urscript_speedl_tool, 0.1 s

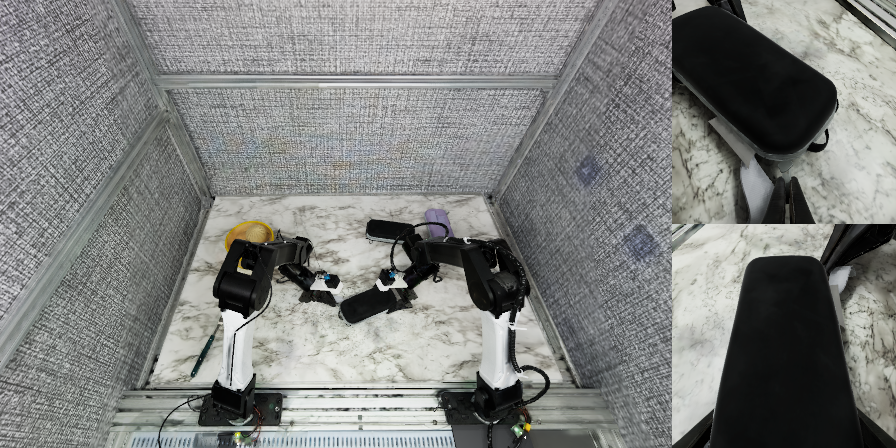R 145 867 415, -72 62 -32, -40 1 92, 82. L -12 865 402, 71 60 -37, -43 -5 -90, 4. Camera 887, 0 77 64, 100 0 0

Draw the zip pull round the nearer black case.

speedl(in_tool([0.000, 0.000, 0.000, -0.03, 0.01, 0.03]), a=5) # right
rq_move(58) # right
speedl(in_tool([-0.001, 0.006, 0.002, 0.00, 0.00, 0.00]), a=5) # left
rq_move(255) # left
